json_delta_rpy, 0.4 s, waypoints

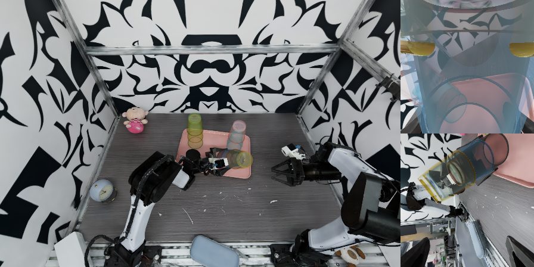R 245 -225 185, 12 94 -31, 12 -33 -94, 89. L 367 -68 89, 31 -95 -8, -80 -22 -57, 80. Camera -52 64 802, 62 -1 -78, -1 -100 0

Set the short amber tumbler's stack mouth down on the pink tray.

{"right": {"position": {"x": 0.2, "y": -0.9, "z": -0.5}, "rotation": {"roll": 0.1, "pitch": 0.9, "yaw": 0.5}, "grip": 1.00}, "left": {"position": {"x": 20.3, "y": 29.8, "z": 25.0}, "rotation": {"roll": -7.4, "pitch": 14.7, "yaw": 10.6}, "grip": 0.43}}
